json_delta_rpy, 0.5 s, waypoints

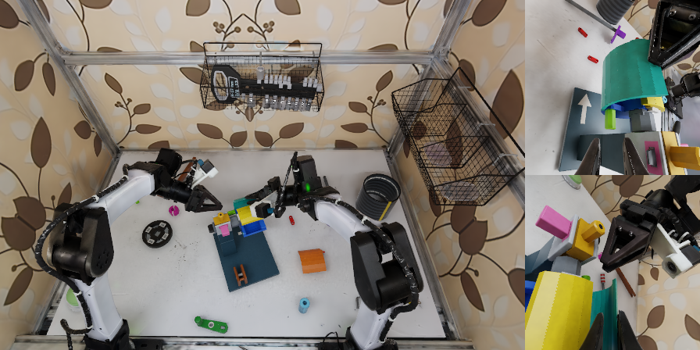R 363 -24 199, 12 93 -35, 61 21 77, 13. L 365 78 166, -6 -86 -51, -75 -29 59, 19. Camera -112 -78 901, 63 3 -78, 2 -100 -2

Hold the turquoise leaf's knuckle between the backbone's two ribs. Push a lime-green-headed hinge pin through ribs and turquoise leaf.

{"right": {"position": {"x": -2.1, "y": -27.3, "z": 3.1}, "rotation": {"roll": -1.8, "pitch": -1.0, "yaw": -1.8}, "grip": 0.13}, "left": {"rotation": {"roll": -0.1, "pitch": -0.4, "yaw": 0.5}, "grip": 0.19}}
